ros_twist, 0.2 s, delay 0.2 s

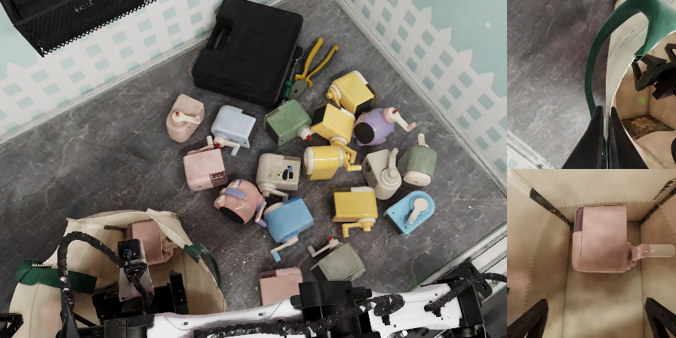R 315 129 75, 57 -14 -81, -35 -93 -9, 94. L 340 292 197, 16 -46 -87, -49 -81 34, 3. Camera 160 1 820, 29 -18 -94, -53 -85 0

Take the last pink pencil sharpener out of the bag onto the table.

right_twist: {linear: {x: 0.000, y: -0.002, z: 0.001}, angular: {x: 0.01, y: -0.02, z: 0.00}}
right_gripper: {position: 0.095}
left_twist: {linear: {x: 0.000, y: 0.000, z: 0.000}, angular: {x: 0.00, y: 0.00, z: 0.00}}
left_gripper: {position: 0.000}
